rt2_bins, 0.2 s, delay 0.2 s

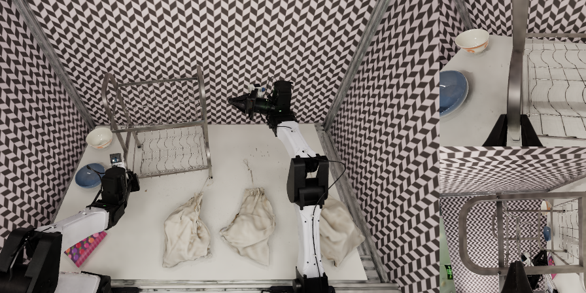R 587 -98 296, 29 96 -2, -4 -1 -100, 0. L 390 293 124, 87 20 -45, 22 -98 -1, 13. Camera -112 -52 889, 63 0 -78, -1 -100 -1

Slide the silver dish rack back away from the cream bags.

0 128 128 128 128 128 128 255 135 130 128 127 128 124 255
